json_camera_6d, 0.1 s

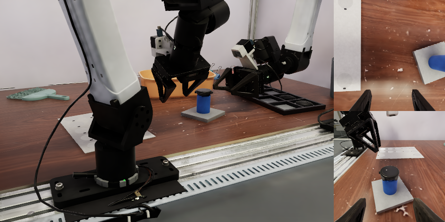R 158 -62 821, -85 31 -42, -50 -25 83, 66. L 19 -41 689, -17 69 70, 85 -26 46, 56. Camera 266, 0 -95 -32
{"right": {"position": [0.158, -0.062, 0.821], "rotation": [-0.152, -0.915, -0.373, -0.498, -0.255, 0.829], "gripper": 0.066}, "left": {"position": [0.019, -0.041, 0.689], "rotation": [-0.498, -0.674, 0.546, 0.851, -0.258, 0.458], "gripper": 0.056}}

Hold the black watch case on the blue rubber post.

{"right": {"position": [0.147, -0.058, 0.816], "rotation": [-0.153, -0.916, -0.372, -0.497, -0.254, 0.830], "gripper": 0.066}, "left": {"position": [-0.012, -0.035, 0.667], "rotation": [-0.508, -0.761, 0.402, 0.829, -0.307, 0.467], "gripper": 0.044}}
